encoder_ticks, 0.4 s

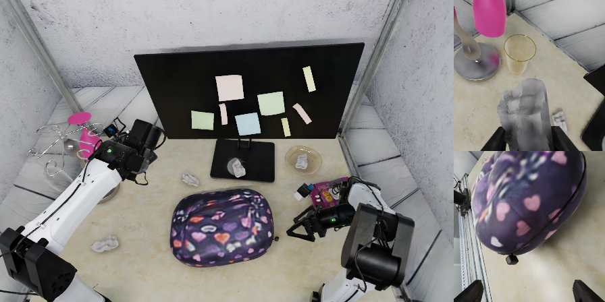R joints -22 96 58 -78 -50 -77, 235 -260 110, 4 82 -57, 69 -44 -58, 82. L joints -25 94 94 -60 -35 -60, 396 227 262, 63 35 -69, 63 -75 20, 40. Camera -119 -67 888, 65 1 -76, -1 -100 -3
1799,3141,2708,1160,1475,1168,82,1762,3113,3117,1368,1644,1360,40

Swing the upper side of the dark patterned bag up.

1810,3182,2661,1242,1297,1589,82,1890,2971,3256,1290,1862,1512,37
